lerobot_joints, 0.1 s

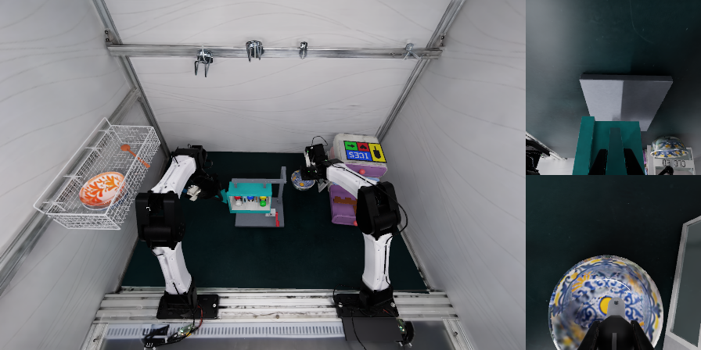R joints 17 122 96 -29 6 7, 528 -161 100, 58 7 -81, 13 -99 1, 25. L joints -2 111 97 -77 25 -91, 362 225 144, -2 -42 -91, 100 -1 -2, 10. Camera -125 64 865, 64 -2 -76, -1 -100 1
{"right_j1.pos": 17.1, "right_j2.pos": 122.0, "right_j3.pos": 96.3, "right_j4.pos": -28.6, "right_j5.pos": 5.6, "right_j6.pos": 7.2, "right_grip.pos": 28, "left_j1.pos": -2.4, "left_j2.pos": 110.6, "left_j3.pos": 97.0, "left_j4.pos": -76.6, "left_j5.pos": 24.6, "left_j6.pos": -91.5, "left_grip.pos": 11}

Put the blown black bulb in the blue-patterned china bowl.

{"right_j1.pos": 16.9, "right_j2.pos": 124.7, "right_j3.pos": 98.4, "right_j4.pos": -29.5, "right_j5.pos": 4.0, "right_j6.pos": 5.6, "right_grip.pos": 15, "left_j1.pos": -2.4, "left_j2.pos": 110.6, "left_j3.pos": 97.0, "left_j4.pos": -76.6, "left_j5.pos": 24.6, "left_j6.pos": -91.5, "left_grip.pos": 0}
